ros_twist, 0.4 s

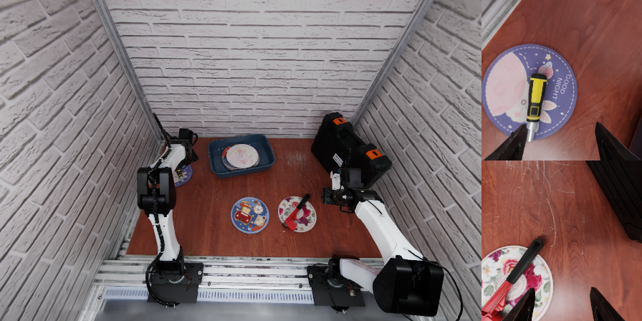R 287 -323 136, 50 -5 -87, -8 -100 1, 55. L 485 355 101, 39 27 -88, 60 -80 2, 70. Camera -127 59 886, 63 1 -78, 2 -100 1

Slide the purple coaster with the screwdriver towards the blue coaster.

right_twist: {linear: {x: 0.000, y: 0.000, z: 0.000}, angular: {x: 0.00, y: 0.00, z: 0.00}}
right_gripper: {position: 0.055}
left_twist: {linear: {x: 0.153, y: 0.194, z: -0.045}, angular: {x: 0.09, y: -0.16, z: -0.27}}
left_gripper: {position: 0.070}
